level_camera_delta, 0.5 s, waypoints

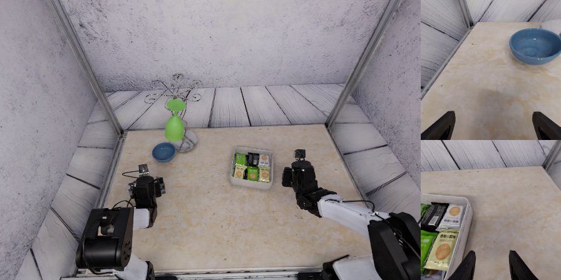R 316 772 511, 12 53 84, 99 -2 -12, 38. L -292 822 496, -31 46 83, 95 12 29, 86. Camera 898, -2 75 66, 100 2 0

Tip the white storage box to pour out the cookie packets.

R458485494494508502499
